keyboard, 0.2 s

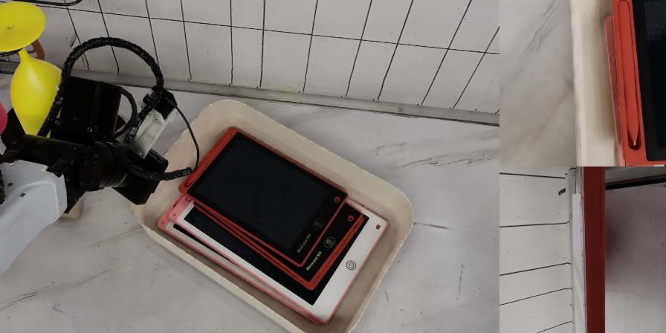R 506 664 309, 28 51 81, -8 85 -52, 13. L -134 690 403, 34 82 46, 81 -1 -59, 3. Camera 766, 1 86 51, 100 -1 0

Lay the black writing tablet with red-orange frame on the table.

R> a2 f8 k2 z23 L> x3
